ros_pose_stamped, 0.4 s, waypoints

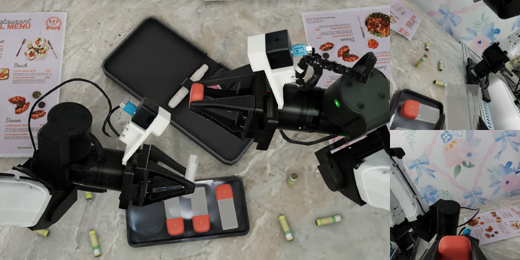R 271 -16 270, 8 99 9, 97 -6 -24, 29. L 202 7 122, -14 -98 -13, -73 1 68, 25. Camera 3 -4 850, 36 0 -93, 0 -100 0
right_pose: {position: {x: 0.2715, y: -0.0160, z: 0.2696}, orientation: {x: -0.550, y: -0.392, z: -0.478, w: 0.562}}
right_gripper: {position: 0.0286}
left_pose: {position: {x: 0.2019, y: 0.0070, z: 0.1219}, orientation: {x: 0.669, y: -0.344, z: 0.216, w: 0.622}}
left_gripper: {position: 0.0252}

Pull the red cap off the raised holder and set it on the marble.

right_pose: {position: {x: 0.2696, y: -0.0150, z: 0.2658}, orientation: {x: -0.548, y: -0.394, z: -0.472, w: 0.567}}
right_gripper: {position: 0.0000}
left_pose: {position: {x: 0.2036, y: 0.0063, z: 0.1273}, orientation: {x: 0.662, y: -0.350, z: 0.229, w: 0.621}}
left_gripper: {position: 0.0000}
